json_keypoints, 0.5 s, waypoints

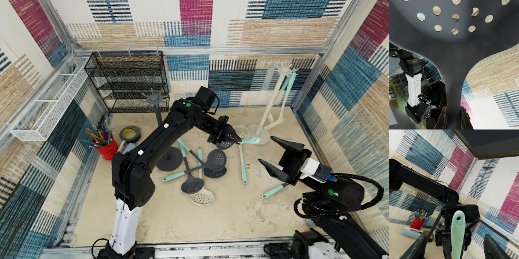R 207 -148 381, 37 84 40, 70 -53 47, 64. L 317 -97 277, -27 -85 -44, 74 -48 47, 13. Camera -47 57 795, 63 -1 -78, -3 -100 -1
{"right": {"points": [162.5, -248.9, 333.1, 177.5, -125.9, 361.3, 236.0, -170.5, 400.9]}, "left": {"points": [349.5, 6.0, 330.4, 329.6, -104.4, 284.8, 305.3, -88.8, 269.3]}}

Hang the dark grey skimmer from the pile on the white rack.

{"right": {"points": [162.9, -248.5, 332.0, 182.0, -126.5, 362.3, 239.9, -174.2, 400.7]}, "left": {"points": [327.9, 2.8, 362.9, 298.5, -107.5, 324.5, 283.5, -98.4, 314.9]}}
